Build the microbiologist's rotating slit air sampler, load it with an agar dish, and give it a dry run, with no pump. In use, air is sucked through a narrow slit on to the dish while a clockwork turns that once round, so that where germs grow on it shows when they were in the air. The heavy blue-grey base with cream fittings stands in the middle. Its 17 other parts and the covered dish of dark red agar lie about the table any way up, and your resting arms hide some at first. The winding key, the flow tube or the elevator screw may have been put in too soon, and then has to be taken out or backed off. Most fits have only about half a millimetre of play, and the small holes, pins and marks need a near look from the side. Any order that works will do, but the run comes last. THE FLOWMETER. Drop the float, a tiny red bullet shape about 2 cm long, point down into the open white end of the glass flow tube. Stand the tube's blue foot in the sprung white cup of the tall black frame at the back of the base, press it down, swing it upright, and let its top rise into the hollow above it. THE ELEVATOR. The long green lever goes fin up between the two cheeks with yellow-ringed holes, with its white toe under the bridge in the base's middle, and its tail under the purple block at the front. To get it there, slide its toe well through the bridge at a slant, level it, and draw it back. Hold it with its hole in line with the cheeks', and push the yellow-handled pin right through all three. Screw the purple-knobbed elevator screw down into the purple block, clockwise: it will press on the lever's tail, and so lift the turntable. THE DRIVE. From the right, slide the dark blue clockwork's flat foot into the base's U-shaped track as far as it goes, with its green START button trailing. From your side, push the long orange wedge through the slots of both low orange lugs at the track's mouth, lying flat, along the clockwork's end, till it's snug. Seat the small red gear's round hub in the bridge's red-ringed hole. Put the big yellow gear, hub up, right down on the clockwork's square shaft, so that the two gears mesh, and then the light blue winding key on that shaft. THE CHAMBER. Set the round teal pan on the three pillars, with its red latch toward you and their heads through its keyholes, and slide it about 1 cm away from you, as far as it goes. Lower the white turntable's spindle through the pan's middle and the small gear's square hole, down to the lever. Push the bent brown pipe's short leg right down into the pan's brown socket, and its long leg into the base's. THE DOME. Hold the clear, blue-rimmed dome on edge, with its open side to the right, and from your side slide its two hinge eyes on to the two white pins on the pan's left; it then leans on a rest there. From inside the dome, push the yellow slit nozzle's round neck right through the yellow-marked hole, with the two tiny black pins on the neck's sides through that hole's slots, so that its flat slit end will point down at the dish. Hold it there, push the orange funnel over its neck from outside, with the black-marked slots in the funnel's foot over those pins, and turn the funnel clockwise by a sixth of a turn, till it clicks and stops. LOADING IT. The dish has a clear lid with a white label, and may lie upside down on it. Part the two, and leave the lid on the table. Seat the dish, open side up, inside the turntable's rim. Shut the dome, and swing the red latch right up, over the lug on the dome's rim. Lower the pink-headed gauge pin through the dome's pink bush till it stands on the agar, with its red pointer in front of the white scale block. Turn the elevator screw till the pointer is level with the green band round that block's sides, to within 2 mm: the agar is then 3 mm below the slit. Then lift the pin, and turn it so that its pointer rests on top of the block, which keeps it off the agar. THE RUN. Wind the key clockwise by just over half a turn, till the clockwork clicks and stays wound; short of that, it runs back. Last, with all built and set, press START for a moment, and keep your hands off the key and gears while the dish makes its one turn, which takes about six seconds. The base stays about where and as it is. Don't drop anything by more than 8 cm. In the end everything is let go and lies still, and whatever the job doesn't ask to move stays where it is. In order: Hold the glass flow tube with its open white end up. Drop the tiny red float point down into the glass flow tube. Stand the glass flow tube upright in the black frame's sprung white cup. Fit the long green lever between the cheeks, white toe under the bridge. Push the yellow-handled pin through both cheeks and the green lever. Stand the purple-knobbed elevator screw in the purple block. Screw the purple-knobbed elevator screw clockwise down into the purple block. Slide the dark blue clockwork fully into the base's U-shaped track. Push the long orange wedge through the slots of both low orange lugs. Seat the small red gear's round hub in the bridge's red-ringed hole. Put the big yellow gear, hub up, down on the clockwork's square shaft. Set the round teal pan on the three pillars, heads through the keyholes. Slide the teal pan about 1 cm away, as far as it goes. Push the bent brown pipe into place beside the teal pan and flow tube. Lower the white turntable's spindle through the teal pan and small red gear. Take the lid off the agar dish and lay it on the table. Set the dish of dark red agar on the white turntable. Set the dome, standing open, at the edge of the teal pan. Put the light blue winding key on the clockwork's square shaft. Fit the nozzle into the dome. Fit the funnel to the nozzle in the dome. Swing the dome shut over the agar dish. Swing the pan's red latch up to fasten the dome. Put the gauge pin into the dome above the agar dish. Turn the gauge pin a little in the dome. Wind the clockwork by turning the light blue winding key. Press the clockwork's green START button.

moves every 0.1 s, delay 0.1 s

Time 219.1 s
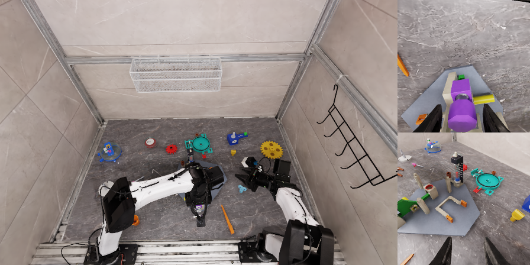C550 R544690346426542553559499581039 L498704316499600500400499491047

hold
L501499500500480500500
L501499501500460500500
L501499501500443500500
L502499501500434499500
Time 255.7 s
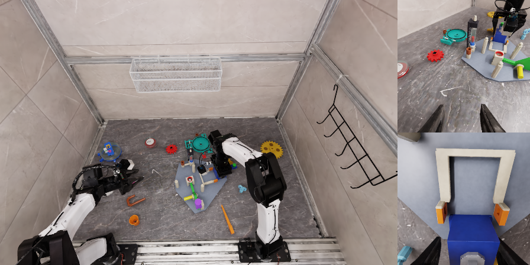C550 R526715358498600498468501595065 L435691344572544554560499420040

R499501503
R499501503
R499500503
R499499502
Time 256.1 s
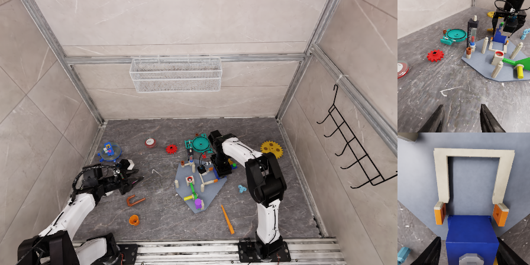C550 R526715359498600499468501595065 L435691344572544554560499420040

hold
hold
hold
R503499501
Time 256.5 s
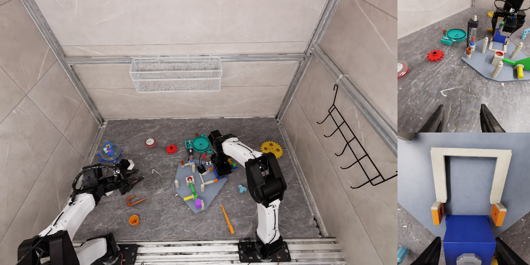C550 R526715359498600500468500595065 L435691344572544554560499420040

R505498502
R504498501
R503498501
R502498501
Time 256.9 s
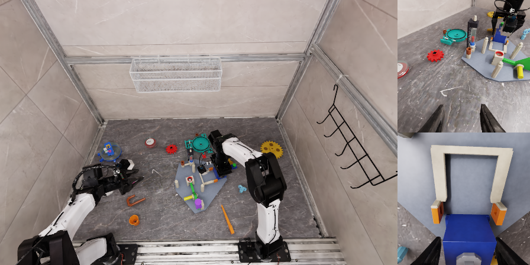C550 R526715359498600500467500594065 L435691344572544554560499420040

R502498500
R502498500
R502498500
R502498500
R501498500
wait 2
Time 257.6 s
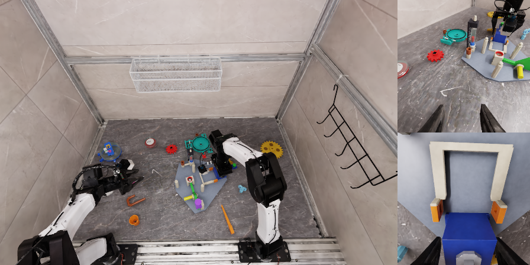C550 R527715359499600500467500595065 L435691344572544554560499420040

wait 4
R500499500500500500472
R500499500500500500472
R500499501500500500486
R500499501500500500490
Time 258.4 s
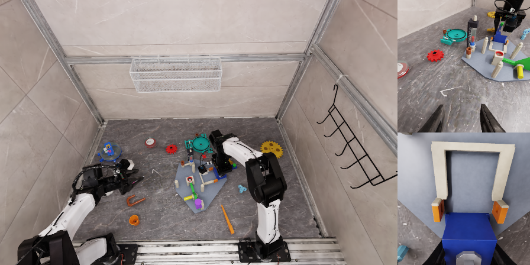C550 R527715359499600499467500595048 L435691344572544554560499420040

R500499501500500500490
R500499501500500500490
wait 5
R499499502
R499499502
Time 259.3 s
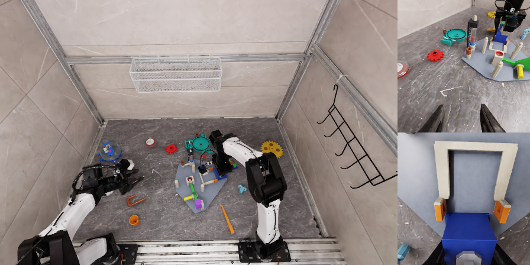C550 R527715359499600499467501595048 L435691344572544554560499420040

R499499502
R499500502
R499500502
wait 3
R497502500500502502490
R496503500500503503490
R493504499500503503490
R490504497499503503490
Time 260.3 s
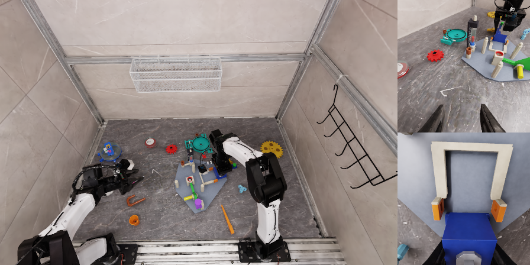C550 R527715360499600500468500595048 L435691344572544554560499420040

R490504495499502502490
R489504494498502502490
R487505494
R488504494
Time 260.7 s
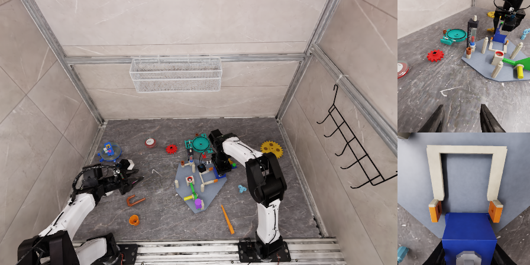C550 R526715360498600500469499595048 L435691344572544554560499420040

R486504494
R485504495
R487504496
R487504496
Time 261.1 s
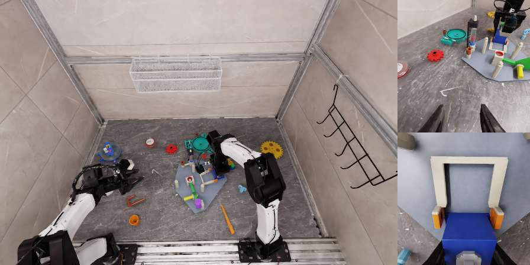C550 R524715359498600500469500595048 L435691344572544554560499420040

R486503496
R487503497
R486503496
R486503496
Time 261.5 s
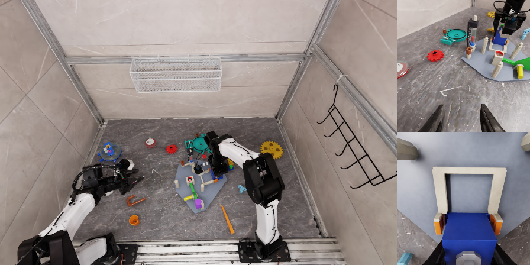C550 R522715358498600499469500595048 L435691344572544554560499420040

R488503497
R487502497
R486502496
R487502496
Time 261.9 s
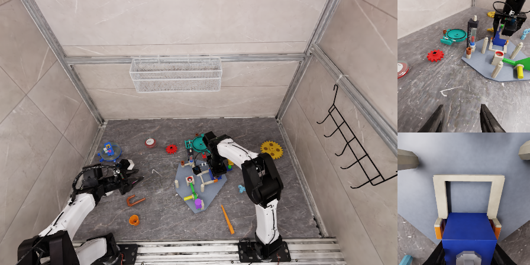C550 R520715357498600499470500595048 L435691344572544554560499420040

R486502496
R486502496
R487502497
R486502496
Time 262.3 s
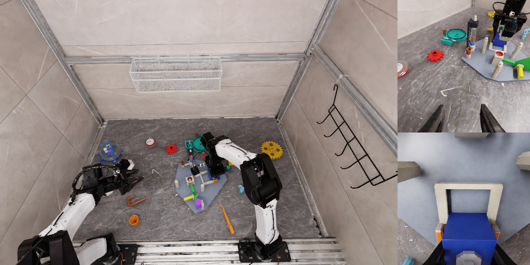C550 R518715357498600500469500595048 L435691344572544554560499420040

R486502496
R487502497
R487502496
R486501496
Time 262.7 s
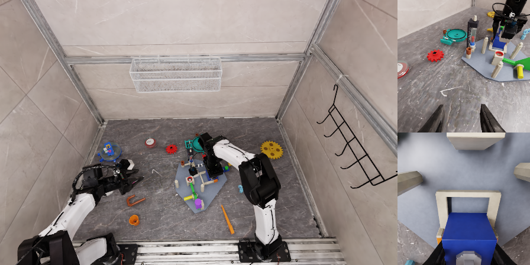C550 R516715356498600499469500595048 L435691344572544554560499420040

R487501497
R486501496
R486501496
R485501496
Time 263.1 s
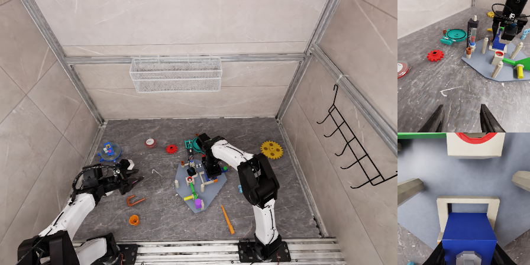C550 R514715355498600499469500595048 L435691344572544554560499420040

R485501496
R484501496
R485502496
R487501497
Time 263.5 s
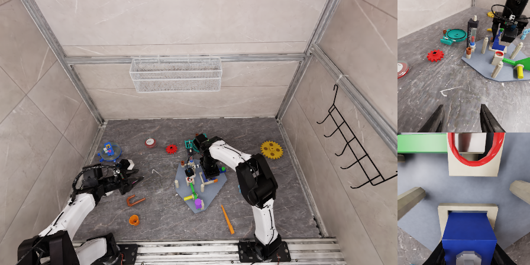C550 R512715355499600499469500595048 L435691344572544554560499420040

R490501498
R492501498
R492501498
R492502498
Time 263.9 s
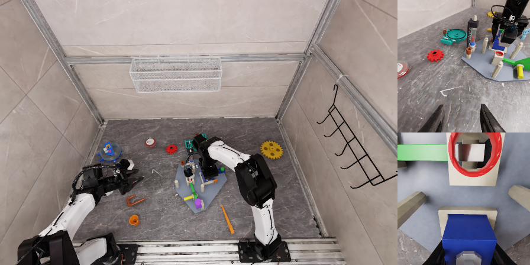C550 R511715354499600499469500595048 L435691344572544554560499420040

R493501499
R495501499
R495501499
R495501498
R496501498
R496501498
R496501498
R496501498
R497501499
R499500500500500500490
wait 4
R499500500500500501521
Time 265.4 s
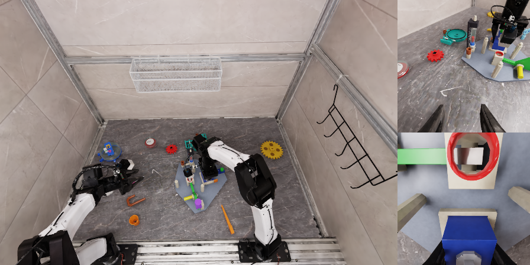C550 R510715354498600499470501595048 L435691344572544554560499420040

R499500500500500501521
R502500501500500499515
R512501502501500496500
R514502502501500495500
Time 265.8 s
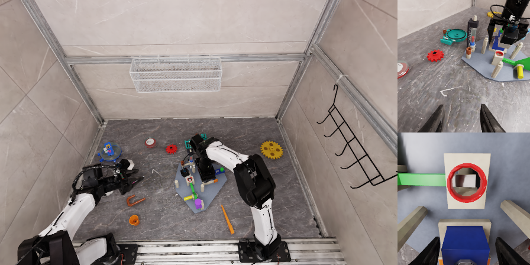C550 R506715354493600499470499595068 L435691344572544554560499420040

R513503501500500495500
R513503501500500495500
R511502500500500496500
R508502498499499497500
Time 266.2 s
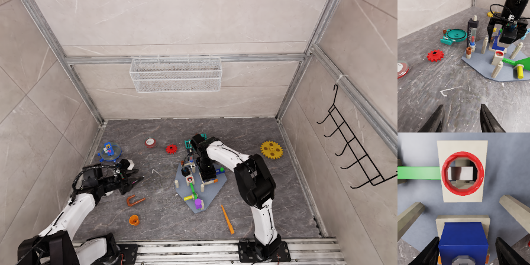C550 R508715355495600500471498596068 L435691344572544554560499420040

R504502497
R502502496
R501502497
R501502498
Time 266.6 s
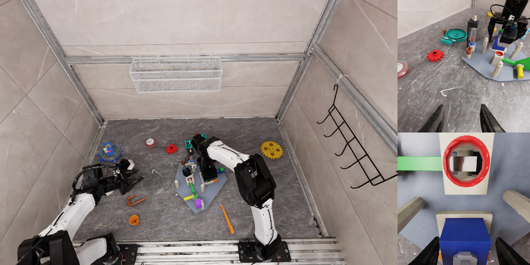C550 R509715355497600500470499595068 L435691344572544554560499420040

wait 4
R499497500
R500493500
R500490500
R499488501
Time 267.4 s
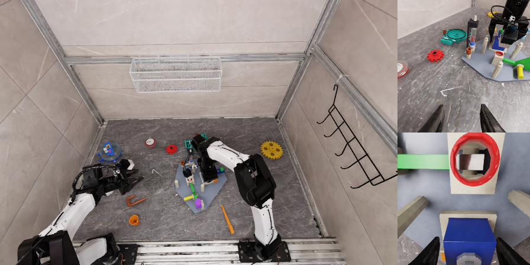C550 R510715354498600498470501595068 L435691344572544554560499420040

R498485503 L509503499495502505488
R496481505502501502500 L519506498490503510488
R496477506503501502500 L538500497490511517493
R497473505503501502500 L549494498492516521500
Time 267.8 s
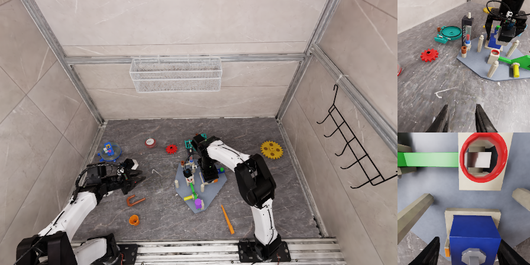C550 R510714353499600497470503595068 L440691343573549548555499417029

R494463509504504514500 L557492496494522524500
R490453514506507525500 L558494493495525526500
R509443511508514535500 L558499487497529528500
R526438504509518541500 L557502483499531529500
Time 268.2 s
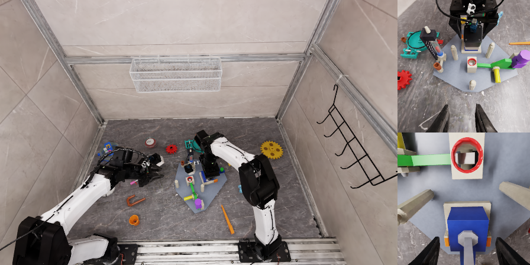C550 R511708355489599497475500597068 L463685342572565524528505404029

R538441495508521543500 L555507478501534530500
R538444496510521544500 L553510475503535530500
R534448495510520544500 L549516472504536530500
R534450493511519544500 L545520469506537529500
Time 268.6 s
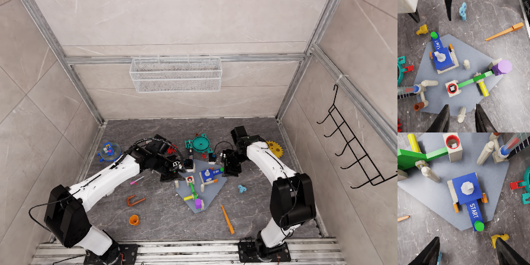C550 R530694352456589510506492600068 L487684336558581501487511401029

R535450493512519543471 L540525466507538529500
R537450491513519543471 L536527464508538528500
R538455492514519538485 L535530461509539527500
R539461492513519533500 L534533459509539526500
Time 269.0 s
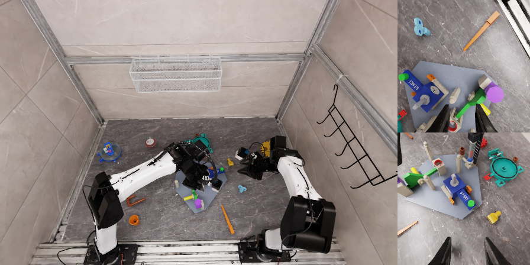C550 R548685348432566532538495592040 L508689325536593489445511417029

R531472492511516524500 L531533460509534522500
R525481492509513517500 L527533463508530519500
R510485494507506511500 L515527472506523516500
R500484497507501507500 L508522479506518514500
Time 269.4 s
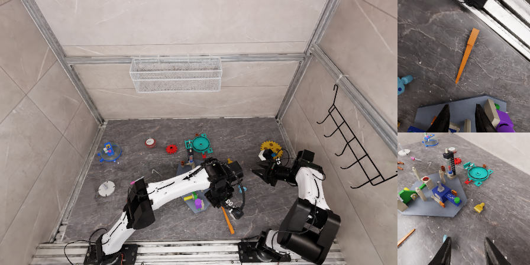C550 R562682346429549551558501581040 L525699311517598488418507444029

R495484500507499504500 L500518485505514513500
R495486500506499503500 L498517488504512512500
R496487500506499502500 L499516489504510510500
R496487500506499502500 L498517490503509509500
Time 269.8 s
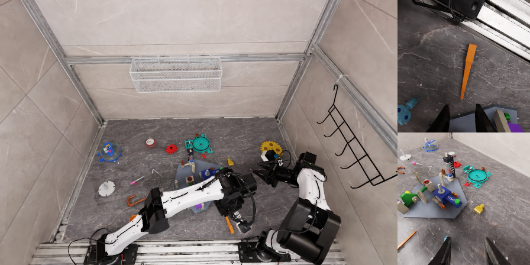C550 R562681346428546552559502581040 L531703306510599492410505457029

R497489500505499502500 L501518490503508507500
R498493500503500501500 L506518493503506504500
R499497501 L502519496503504504500
L496519499502502505500
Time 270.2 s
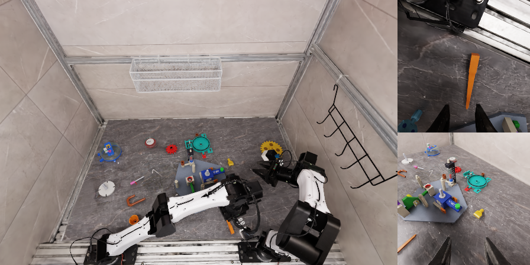C550 R561678345426542553558499581040 L534706302508599494407505463029

L492518500501501506500
L490515500501501506500
L492508501501501504500
L493505501501501503500
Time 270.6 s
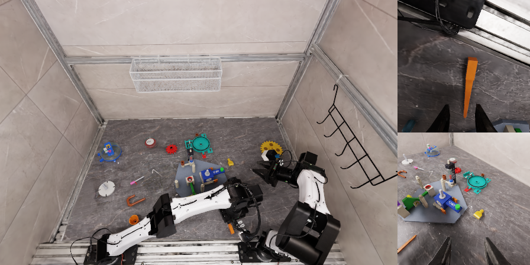C550 R561677345426542553558499581040 L533711302504600493407501464029

L496500501
L496497501
L496496501
L495496501
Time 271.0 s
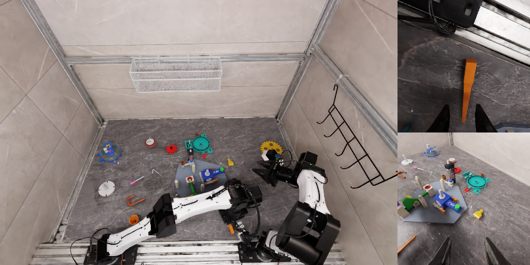C550 R561677346427542554559499581040 L533713302503600493407500464029

L496494501
L496494501
L498493500
L498494500
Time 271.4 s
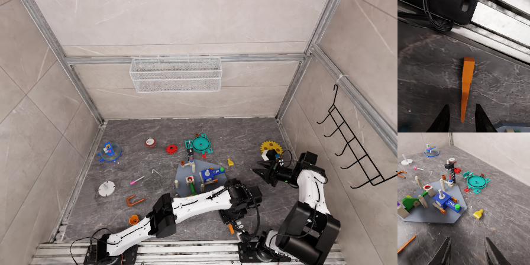C550 R561677346427542554559499581040 L532713302502600494406500465029

L499497500
hold
hold
hold
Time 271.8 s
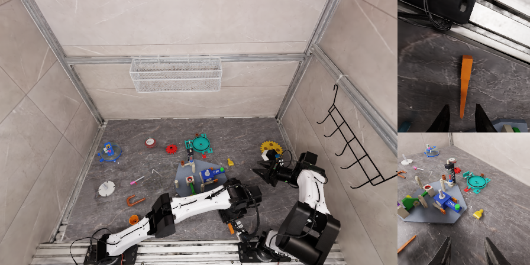C550 R561677346427542554559499581040 L532712302502600494406500465029

hold
hold
L500502500
L500503499
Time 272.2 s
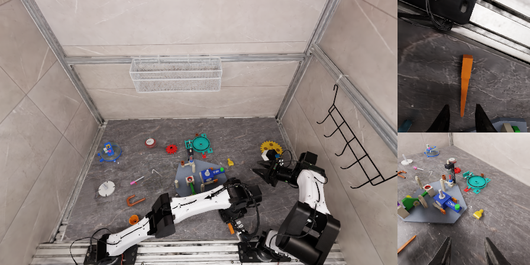C550 R561677346427542554559499581040 L532711302502600494406500465029

L500503499
L499510499500504501500
L499516498500508502500
L499521498500509502500
L502520499501508501500
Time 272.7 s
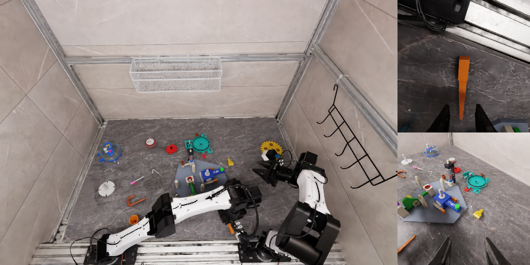C550 R561678346427542554559499581040 L531713302501600494405499469029

L502521500501506500500
L503519500501505500500
L502517500501504500500
L504513501501503499500
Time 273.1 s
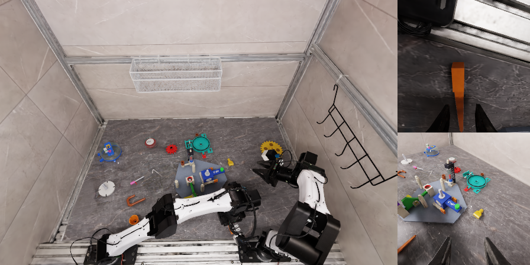C550 R561678346427542554559499581040 L531718301499600494403497474029

L502515501
L502515500
L502513501
L502509501
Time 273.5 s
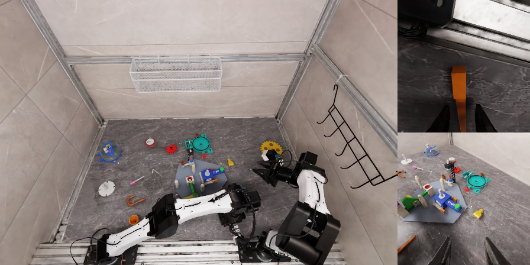C550 R561678346427542554559499581040 L531720301499600494403498476029

L501508501
L500508500
L500507500
L500506500
